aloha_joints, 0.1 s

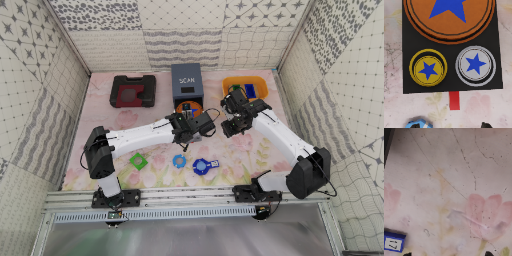R joints 27 73 63 -64 3 2, 239 -198 161, 26 8 -96, 39 -92 3, 53. L joints -66 101 86 -58 -28 -63, 228 -16 167, 52 -5 -85, 0 -100 6, 50. Camera -187 -10 941, 49 -2 -87, -4 -100 0
[-1.158, 1.762, 1.507, -1.020, -0.490, -1.093, 0.56, 0.465, 1.274, 1.107, -1.123, 0.052, 0.040, 0.59]

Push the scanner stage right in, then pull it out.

[-1.175, 1.855, 1.526, -1.033, -0.538, -1.162, 0.55, 0.315, 1.099, 1.007, -1.063, 0.024, -0.027, 0.60]
